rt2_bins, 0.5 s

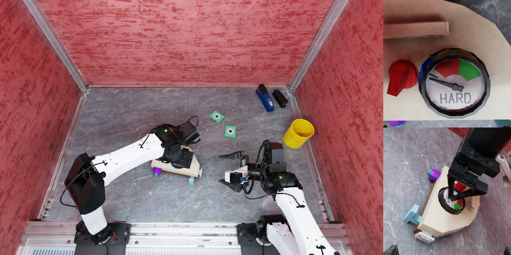R 194 -141 187, 23 91 -35, 83 1 55, 80. L 261 34 118, 19 0 -98, -24 -97 -4, 89. Camera -83 -38 924, 52 1 -85, 1 -100 -1

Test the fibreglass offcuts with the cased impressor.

0 128 128 128 128 128 128 42 128 126 124 126 126 132 14
